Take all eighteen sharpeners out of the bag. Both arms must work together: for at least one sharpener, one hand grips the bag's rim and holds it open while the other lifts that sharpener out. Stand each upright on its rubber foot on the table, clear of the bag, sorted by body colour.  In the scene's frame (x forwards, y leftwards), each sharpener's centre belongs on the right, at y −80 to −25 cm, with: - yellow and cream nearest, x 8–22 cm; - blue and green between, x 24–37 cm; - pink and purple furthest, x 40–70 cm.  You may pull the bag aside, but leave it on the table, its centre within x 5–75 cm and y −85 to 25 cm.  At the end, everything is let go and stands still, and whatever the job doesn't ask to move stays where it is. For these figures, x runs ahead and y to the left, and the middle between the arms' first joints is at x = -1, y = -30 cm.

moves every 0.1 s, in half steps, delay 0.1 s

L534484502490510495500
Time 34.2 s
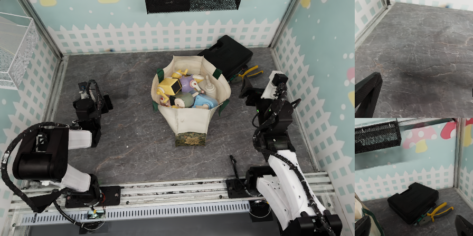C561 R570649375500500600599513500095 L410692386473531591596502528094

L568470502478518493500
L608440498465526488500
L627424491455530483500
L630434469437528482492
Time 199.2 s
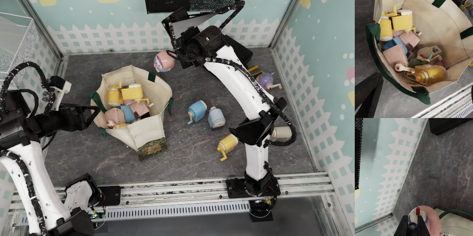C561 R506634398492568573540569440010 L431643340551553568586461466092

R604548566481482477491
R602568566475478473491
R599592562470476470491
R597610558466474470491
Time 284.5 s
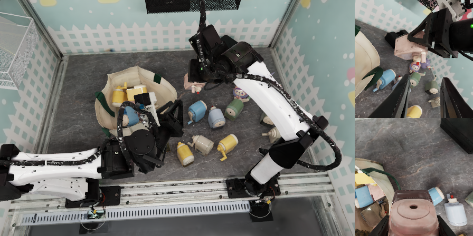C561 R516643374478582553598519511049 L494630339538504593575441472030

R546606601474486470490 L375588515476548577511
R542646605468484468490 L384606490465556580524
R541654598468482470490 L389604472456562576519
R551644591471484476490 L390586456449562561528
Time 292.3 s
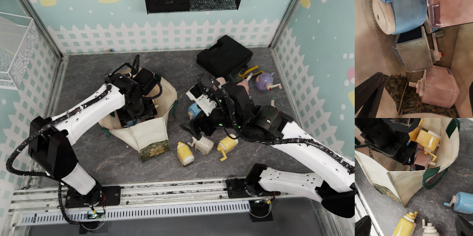C561 R510653337432562539557512581094 L462686353493599515593501536088

R481512509 L474534491493490514500
R483514509 L478522491495494512500
R486514507 L477520489493496514500
R488510507 L475520487493496514500
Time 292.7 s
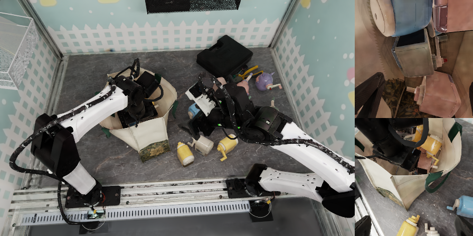C561 R508653337430560539557513581094 L462689354492599514591501540088

R492508506 L475520485493496514500
R496506504 L477518485493498512500
R500504502 L483512489493498510500
L488504493496498506500
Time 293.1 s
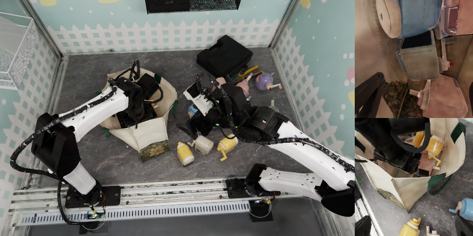C561 R507654338429560538556514582094 L460691352488598513591506542088

L494500496
hold
hold
hold
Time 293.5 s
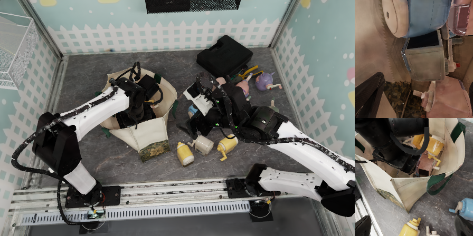C561 R507654338429560538556514582094 L459692352486598511590509542088

L502498502
L504498502
L504498502
L504498502
L502498502
L502498502
L502498502
L496524500502498496500
L488552497504494492500
L488568497504494494500
L492564506506494492500
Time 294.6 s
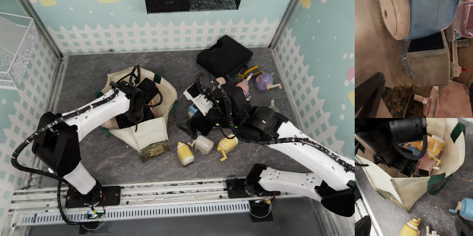C561 R507654338429560538556514582094 L457697350485598509590510542088

L505544520509498490500
L507540520509498490500
L505528516504500492500
L504522508
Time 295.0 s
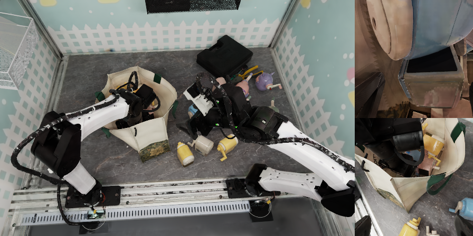C561 R507654338429560538556514582094 L456704351486598512589507545088

L504514504500500496460
L502512498498502498460
L500512496496502498460
L498512494496502500460
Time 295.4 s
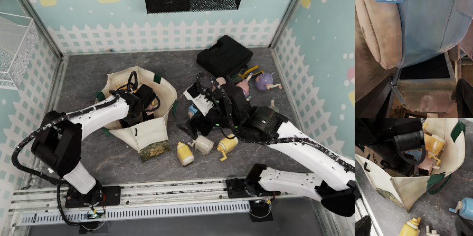C561 R507654338430560538556514582094 L457705353488598514589504545061

L498512494496502500460
L498512494496502500460
L498512492
L498512492
L496512492
L496512492
L496512492
L496512492
L496512492
L496512492
L496512492
L496512492
L496512492
L496512492
L496512492
L498490492
L498470494
L501434510502496496490
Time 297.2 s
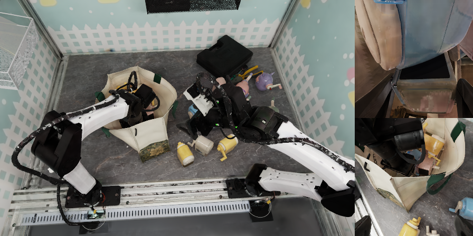C561 R507654338430560538556514582094 L457705353488598514589504545061

L503400526506492492490
L501368560519482483490
L496352580529474478490
R498494508502510508500 L487342589536468472490
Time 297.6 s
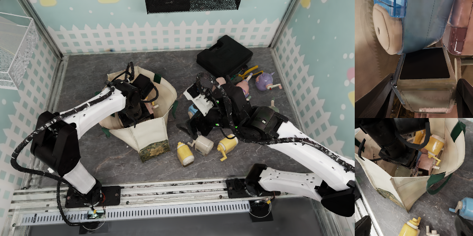C561 R507654338430560538556514582094 L457694357492599514587500549061

R495488514505520514500 L485334597544464470490
R495478520509532527500 L495328582540464460490
R493460524512538539500 L508324565539466450490
R494448532513546551500 L548334529528476435490
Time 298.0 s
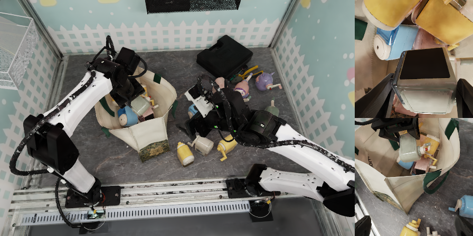C561 R507656339431557544562516577094 L455674372503595531576478561061

R496440538513552559500 L582346499516486425490
R496438544515556561494 L622372467503498418490
R495436546515560563494 L643388452493506415490
R502432542516562567493 L655402459489510415490
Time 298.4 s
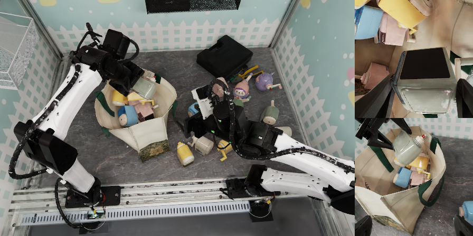C561 R506654342432541561573526563090 L465659374527589536560455566061

R510432537516562569500 L654402477491510415490
R518436533514558567500 L631402513498504422490
R522440531512556565500 L616406541502500428490
R520448543509548559500 L584420541507498446490
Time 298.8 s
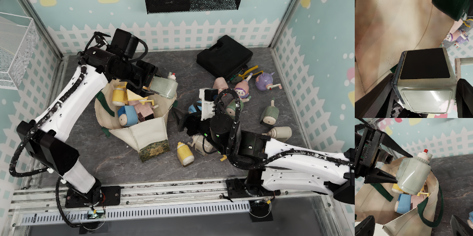C561 R505649346443519580578542546085 L483654370556579527544445571061

R513456553507542552500 L557426527510500461490
R510464541504528538500 L535428512514502473490
R509470525505518526500 L528432506515504479490
R508474508503508518500 L524436503515504481490
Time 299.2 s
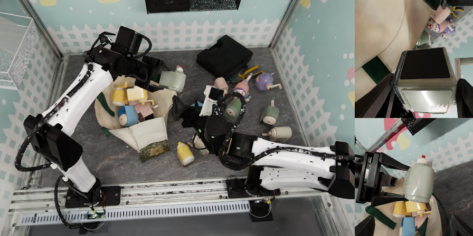C561 R505645352455507589576556534085 L489652374564572526535442573061

R506482504503504512500 L522438503515504483490
R504488504502504508500 L518444503515504485490
R502492502502502506500 L512456499511502491490
R502494502 L504472496506500494490
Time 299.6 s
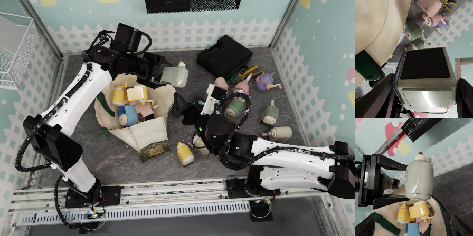C561 R506643353457504590573560533085 L492647375569567529532437570061

L500484494
L496490496
L496494498
hold
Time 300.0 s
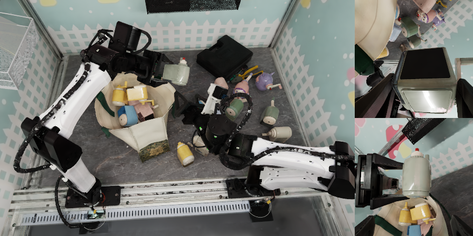C561 R506642353457503590572561533085 L492645375570565530531434569061

L498504500
L498504500
L498504500
L498504500
L498504500
L498504500
L498504500
L498504500
L498504500
R488500537502506498500 L498504500
R476498577504510498500 L498504500
R469492588504508500500 L498504500
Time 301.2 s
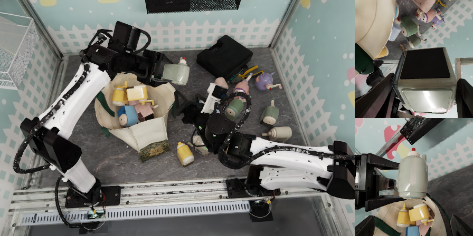C561 R506644356460504592574560530085 L492644374570564530531434569061

R462472574508500506500 L498504500
R465448544509492513500 L498504500
R470444534511494515500 L500504498
R483448523509496513460 L500504496
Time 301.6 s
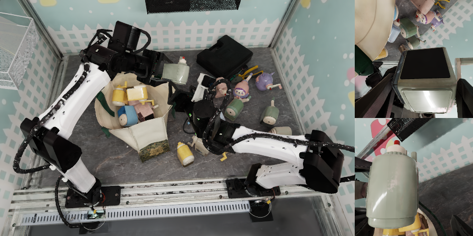C561 R501648368463507593578557527085 L492644375570565531530434569061

R489458511509498511460 L500504496
R502470508506502506460 L502504496
R513480513504508502460 L500504496
R513480513504508502460 L500504496
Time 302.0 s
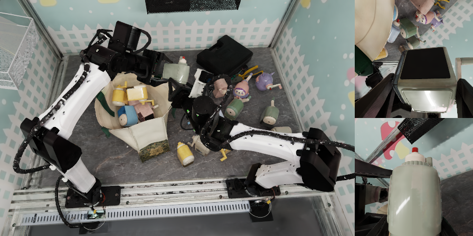C561 R498645369458503591574559532052 L492644375570564532530434568061

R513480513504508502460 L500504496
R513482511504508502490 L500504496
R511482511504508502490 L500506494
R512484509502508504490 L500506494
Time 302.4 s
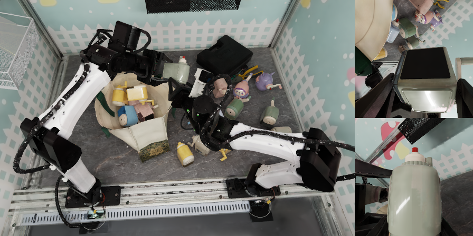C561 R498644369458503591574559532052 L492644375570564532530433568061

R512484509502508504490 L498508494
R512486507502508504490 L500508492
R512488507502506506490 L500508492
R512488507502506506490 L500510492
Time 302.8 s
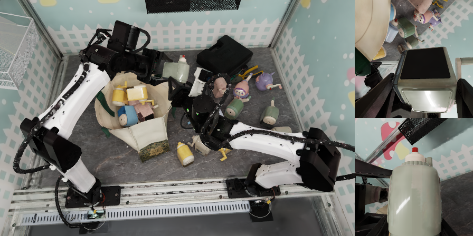C561 R498644369458503591575558532052 L492643376571563532529433568061

R510488507502506506490 L500508494
R510488505502506506490 L500508494
R510490505502506506490 L500508494
R510490505502506506490 L500508494
R510490505502506506490 L500508494
R510490505502506504490 L500508494
R510490505502506504490 L500508494
R510490505502506504490 L500508494
R510490505502506506490 L500508494
R510490505502506506490 L500508494
R508490504502506506490 L500508494
R508490504502506504490 L500508494
R508490504502506504490 L500508494
R508492504502504506490 L500508494498502502522
R508492502502504506490 L498508492498502502522
R508492502502504506490 L498510492496502504519
R494496494 L498508498
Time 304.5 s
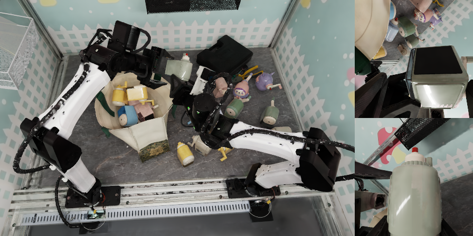C561 R500643371462502593576559529052 L493643375571563531530433568081

R492496494 L498508498
R492496494 L498508498
R492496494 L480492491
R494496494 L465478482
R494498496 L441458473
L422440462
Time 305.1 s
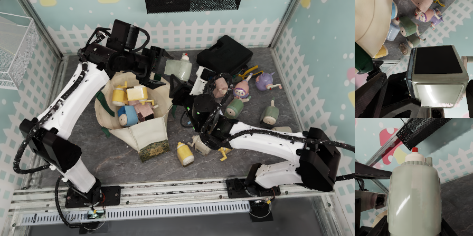C561 R499642370461501592574560530052 L491642374570564531531433568082

R502504500 L404434455508504504500
R486510493498492494490 L402428462524508505500
R491518483487478483490 L413450481541514512500
R517520487477476477490 L422474494553520519500
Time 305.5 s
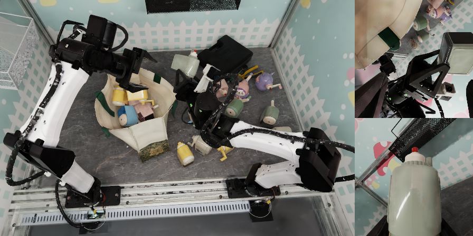C561 R504640373471499596575562524052 L477635364568568526536437569082

R559548491466484464490 L420496496565526528500
R590574495460494456490 L412510497570530534500
R603618488451500445490 L394510490578532536500
R603648480443500439490 L385506486584532541500
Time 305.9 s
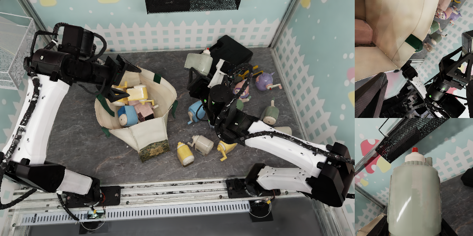C561 R518640375475510596581557515052 L463637357564570531553431549082

R608662468437502436490 L379506471586532543505
R615668456433502438490 L382504461588534543505
R619666443431504440490 L400506462588534545506
R622660431431504444490 L416506467588536545500
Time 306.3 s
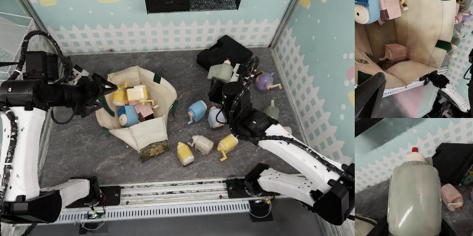C561 R539654374491535593592539494052 L443641346557569545569430519086

R625648419427506450490 L439504481584538545505
R627636413424508456490 L448500493582536545500
R626606433430510464490 L464496506574534542505
R621580453437510472490 L469494512568528540500
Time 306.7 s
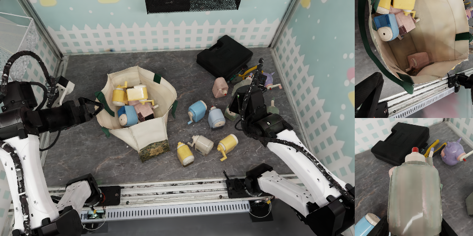C561 R563669368515558580595514472051 L434645338553561559580442488092

R583592481455502485490 L477486521552522531500
R542612504470492494490 L481484525539512522500
R500628506478484501490 L482480529529506518500
R480628501484480503490 L478484531521502513500
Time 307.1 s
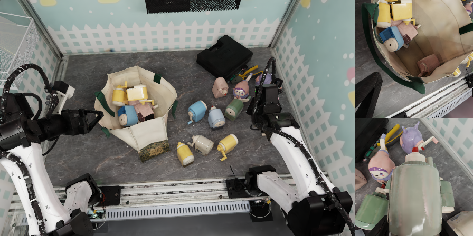C561 R581680366531569566591499458051 L433645336554555564583454470094

R474594501492482506490 L478484531519498511500
R476568501498486506490 L476486531518498509500
R478546501498488506490 L478486531516496509500
R478536497494488506490 L480488527514498507500
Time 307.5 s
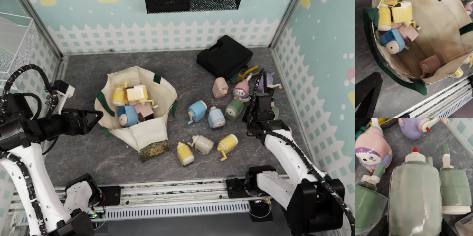C561 R581693366529570565592497461051 L433645337553554565584456467094

R480530493492488506490 L487490521512498507500
R481532489490488505490 L489492515510498505500
R481534485488488505490 L493494510506498504500
R481536485486488505490 L498496504
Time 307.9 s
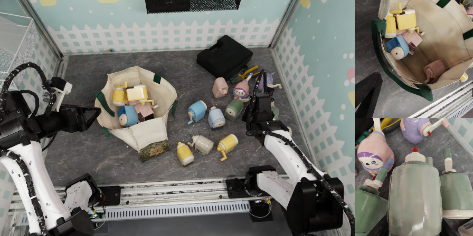C561 R580693367529569567592499461051 L431643340552552568585460466094

R483534485486490505490
R487524487490492503490
R493516490492494502490
R496510492
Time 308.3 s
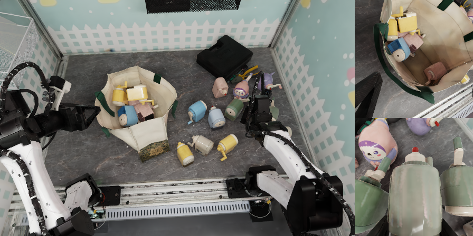C561 R578696366525572565594499465051 L431643340551552569585461466094

R500504496
hold
hold
hold
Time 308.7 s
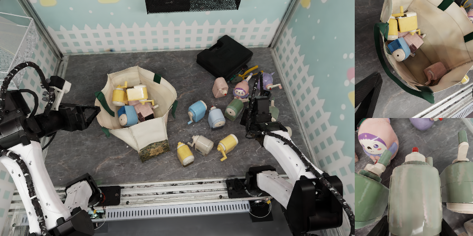C561 R578697365523573564594499467051 L430643340551552569586461466094

hold
hold
hold
R498512494500502506490
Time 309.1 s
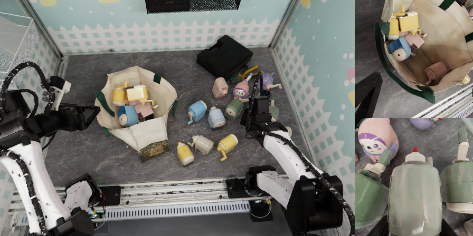C561 R578697365523573564594499467051 L430643340550553569586461467094

R495528490497502514490
R493538490497502514490
R494534498499502514490
R494524508505502510490
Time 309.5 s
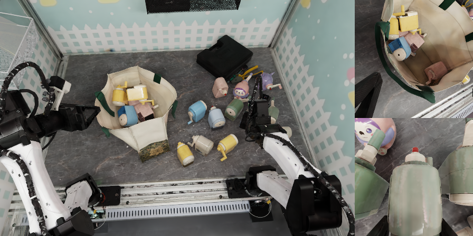C561 R578701363522576561594500467051 L430643340550553569586461467094

R495520512508502508490
R497510512508502506490
R497500514508502504490
R499500510504502504490
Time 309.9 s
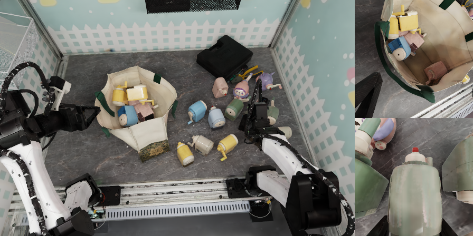C561 R577705362519577561594503467051 L430643340550553568586460467094

R500500508
R500500506502502504522
R500500504502502504522
R500500504502502502520
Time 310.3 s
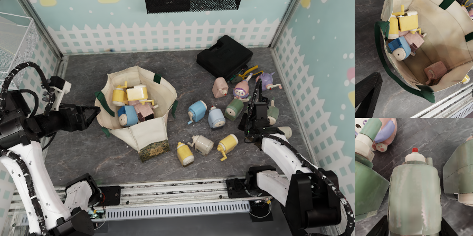C561 R577705363519576562594504467062 L430643340551553568586460467094

hold
R498506496
R500506496
R500504496
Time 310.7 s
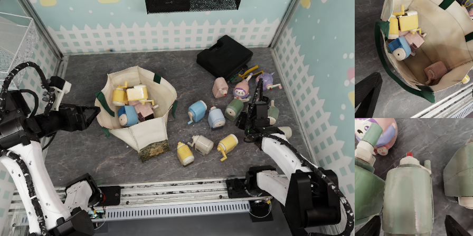C561 R577705364519575563594505466072 L430643340551553568586460467094

R493478478
R488452461
R485404443
R485366437
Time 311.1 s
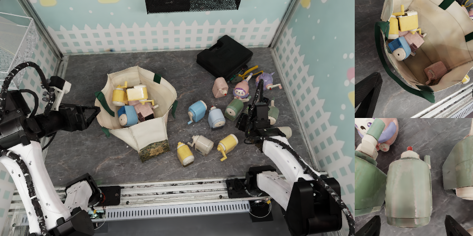C561 R575701361517575563594506467072 L430643340550553568586461467094

R497402448494504498500
R509462454488506495500
R516514461480506493500
R512518473484504493500
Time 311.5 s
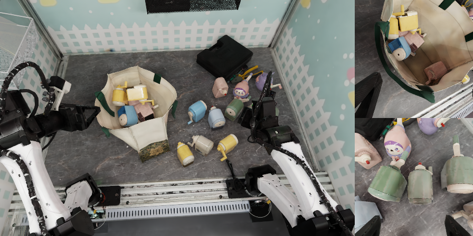C561 R573685357515572567594510468072 L430643340550553568586461467094

R511506485492504494500
R509500490496504496500
R506496494
R504494498
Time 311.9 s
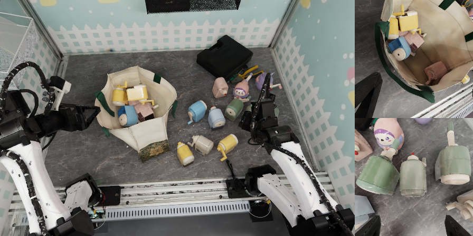C561 R574687354518576563594506466072 L430643340550553568586461467094

R502492502
R500492504
R498492504
R498492504
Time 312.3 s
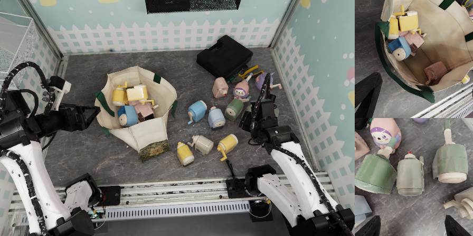C561 R575687354519576562594505465072 L430643340550553568586461467094

R498494504
R498498502
hold
hold
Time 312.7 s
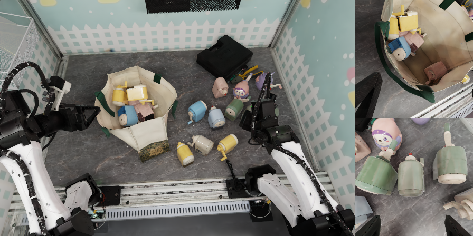C561 R574686354519576562594505465072 L430643340550553568586461467094

hold
R469470510498490506493
R441440521495482510493
R396430530491470518488
R370448527485466523491
R357472516481464525487
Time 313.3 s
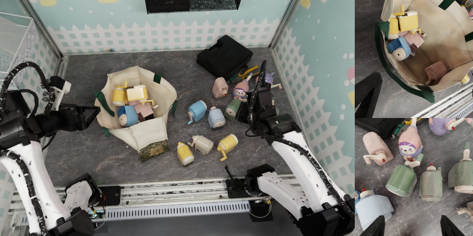C561 R564675359508576565597510476060 L430643340550553568586461467094

R353476512481464525492
R353466512485466525488
R355454516489466523492
R357450518493468522488
